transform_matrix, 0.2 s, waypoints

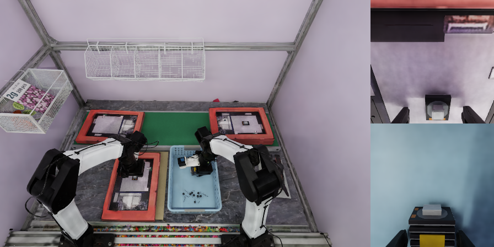R 298 -125 23, -4 26 -96, 99 13 -1, 48. L 265 165 36, -3 1 -100, 0 -100 -1, 56. Camera -108 -61 873, 63 0 -78, 0 -100 1
right matrix: -0.125 0.991 -0.041 0.298 0.955 0.131 0.264 -0.125 0.268 -0.006 -0.964 0.023; gripper: 0.048
left matrix: 1.000 -0.003 -0.026 0.265 -0.002 -1.000 0.010 0.165 -0.026 -0.010 -1.000 0.036; gripper: 0.056

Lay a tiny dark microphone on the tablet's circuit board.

right matrix: -0.105 0.993 -0.050 0.296 0.957 0.114 0.266 -0.126 0.270 -0.020 -0.963 0.045; gripper: 0.049
left matrix: 0.999 0.023 -0.045 0.261 0.024 -1.000 0.020 0.168 -0.045 -0.021 -0.999 0.061; gripper: 0.057
